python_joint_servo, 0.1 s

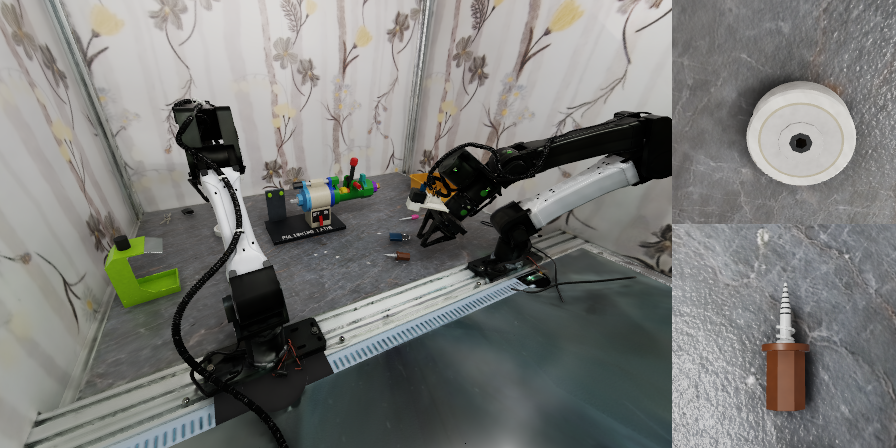R joints 57 39 20 -34 -2 -5, 106 -121 69, 28 53 -80, 89 -45 2, 35. L joints 4 140 140 -87 3 64, 481 340 105, 5 -1 -100, -86 -50 -4, 79. Camera -328 326 430, 80 -37 -48, -42 -91 0
right.servo_j([1.003, 0.677, 0.354, -0.593, -0.036, -0.087])
right.gripper.move(0.035)
left.servo_j([0.078, 2.442, 2.437, -1.510, 0.049, 1.111])
left.gripper.move(0.079)

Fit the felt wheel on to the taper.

right.gripper.move(0.036)
left.servo_j([0.086, 2.460, 2.418, -1.533, 0.037, 1.113])
left.gripper.move(0.080)
